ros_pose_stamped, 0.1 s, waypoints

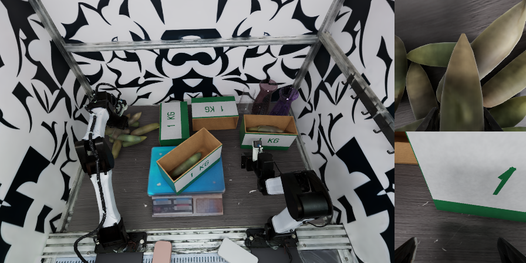R 364 -286 52, 85 1 -52, 5 -100 6, 91. L 548 380 78, 31 -9 -95, -28 -96 0, 46. Camera -117 -9 959, 57 -1 -82, -3 -100 -1
right_pose: {position: {x: 0.3641, y: -0.2856, z: 0.0516}, orientation: {x: 0.872, y: 0.036, z: 0.487, w: 0.013}}
right_gripper: {position: 0.0912}
left_pose: {position: {x: 0.5482, y: 0.3802, z: 0.0780}, orientation: {x: 0.977, y: -0.139, z: 0.163, w: 0.022}}
left_gripper: {position: 0.0460}

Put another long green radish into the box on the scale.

right_pose: {position: {x: 0.3642, y: -0.2857, z: 0.0518}, orientation: {x: 0.872, y: 0.036, z: 0.488, w: 0.013}}
left_pose: {position: {x: 0.5481, y: 0.3820, z: 0.0794}, orientation: {x: 0.976, y: -0.139, z: 0.165, w: 0.018}}
left_gripper: {position: 0.0000}
